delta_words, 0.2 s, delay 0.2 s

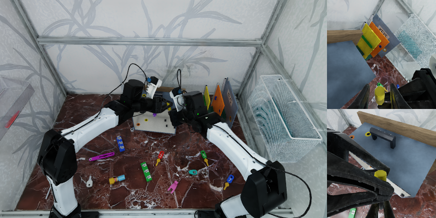R 47 641 528, -50 59 64, 84 15 52, 5. L 31 613 556, 86 35 37, 51 -58 -64, 31. Camera 902, 1 76 65, 100 -2 0

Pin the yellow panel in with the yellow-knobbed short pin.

R right 0 tipaway 0 close 5 L up 1 close 31
